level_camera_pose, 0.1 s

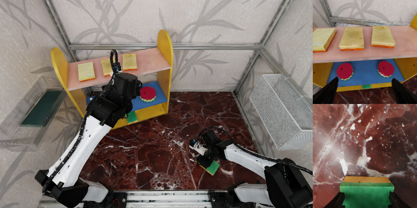R 255 865 318, -18 97 16, 65 0 76, 57. L -151 452 484, -24 35 91, 97 -1 26, 93. Camera 879, 0 77 64, 100 0 0
R564716329482597516565500576057 L462613371476535591597499526093

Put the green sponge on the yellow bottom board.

R565710326485598510567503574045 L472626364480530593597496522094
